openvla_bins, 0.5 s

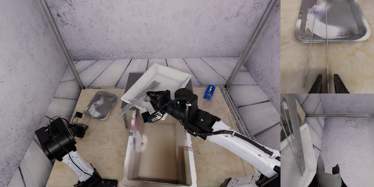R 41 8 668, -69 -39 61, -15 -75 -65, 21. L -358 214 989, 29 -10 95, 95 19 -26, 19. Camera 883, -4 -68 -74

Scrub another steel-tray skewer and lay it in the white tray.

128 128 128 128 128 128 48 128 128 128 129 129 129 52
